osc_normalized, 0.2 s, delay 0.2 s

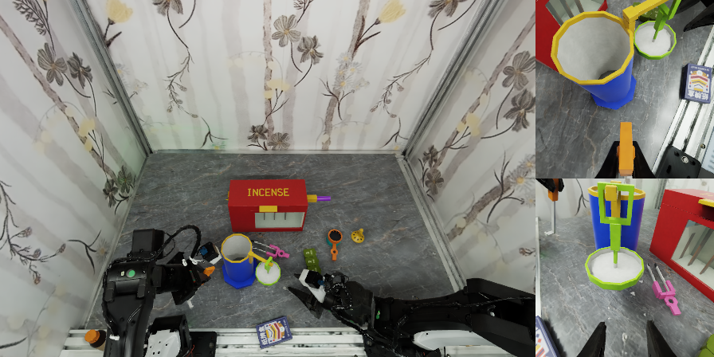R 136 -17 103, 49 82 -30, 87 -49 7, 36. L 131 228 177, 30 -53 -79, -88 -48 -2, 13. Camera -123 75 891, 63 -2 -77, -1 -100 1

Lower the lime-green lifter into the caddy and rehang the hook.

[-0.012, 0.059, 0.020, 0.012, 0.002, 0.003, 0.25, 0.000, 0.000, 0.000, 0.000, 0.000, 0.000, 1.00]
